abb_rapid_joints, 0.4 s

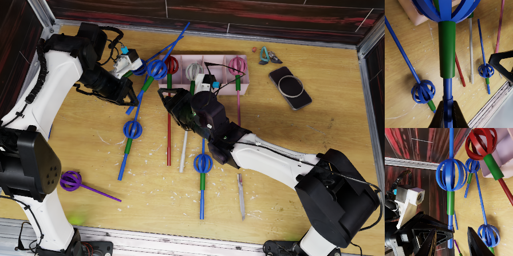R joints 43 104 61 27 -1 81, 386 66 175, 68 67 -29, -10 -31 -94, 39. L joints -9 115 105 -75 32 17, 381 154 152, -3 -53 -85, -45 -75 48, 11. Camera 1 6 846, 40 -2 -92, 0 -100 2
T_ROB_R: MoveAbsJ [42.8,104.5,60.9,26.5,-1.2,81.0], vmax, fine, tool0;
T_ROB_R: g_MoveTo 39.4;
T_ROB_L: MoveAbsJ [-9.2,115.4,105.0,-75.4,31.5,16.7], vmax, fine, tool0;
T_ROB_L: g_MoveTo 11.5;

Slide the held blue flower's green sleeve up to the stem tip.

T_ROB_R: MoveAbsJ [42.6,104.8,61.6,29.2,-2.4,81.1], vmax, fine, tool0;
T_ROB_R: g_MoveTo 39.9;
T_ROB_L: MoveAbsJ [-9.4,112.4,104.9,-76.6,33.5,16.6], vmax, fine, tool0;
T_ROB_L: g_MoveTo 10.3;
